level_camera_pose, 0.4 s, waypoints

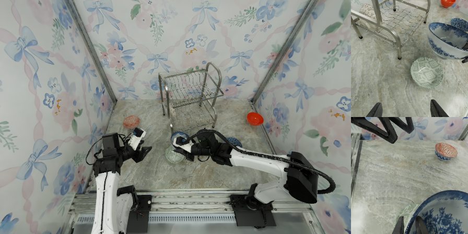R 8 676 334, -86 46 23, 18 -15 97, 14. L -143 652 342, 59 53 61, 75 -9 -65, 55. Camera 877, 0 78 63, 100 -1 0
R502669333414546523518485597014 L464663336559553561575491435055

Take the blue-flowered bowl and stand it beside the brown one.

R505665353406513532534515593000 L455667332550540577584500446056
